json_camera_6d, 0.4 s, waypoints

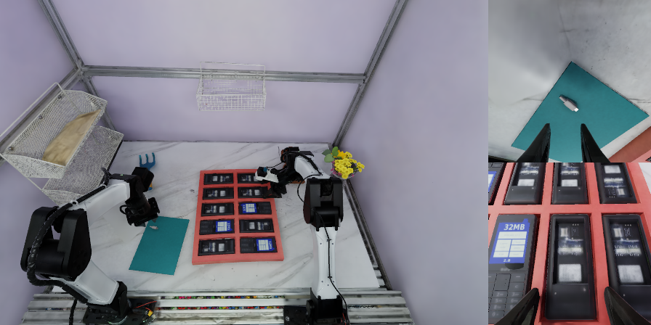R 85 115 981, -71 49 51, -5 -76 65, 67. L -355 221 853, -3 66 75, 87 -35 35, 31. Camera 862, 3 -65 -76
{"right": {"position": [0.085, 0.115, 0.981], "rotation": [-0.704, -0.432, -0.564, -0.054, -0.759, 0.649], "gripper": 0.067}, "left": {"position": [-0.355, 0.221, 0.853], "rotation": [-0.491, -0.669, 0.558, 0.870, -0.351, 0.345], "gripper": 0.031}}

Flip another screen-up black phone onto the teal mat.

{"right": {"position": [0.076, 0.113, 0.955], "rotation": [-0.714, -0.429, -0.553, -0.046, -0.759, 0.649], "gripper": 0.067}, "left": {"position": [-0.355, 0.222, 0.852], "rotation": [0.398, -0.683, 0.612, 0.916, 0.325, -0.233], "gripper": 0.032}}
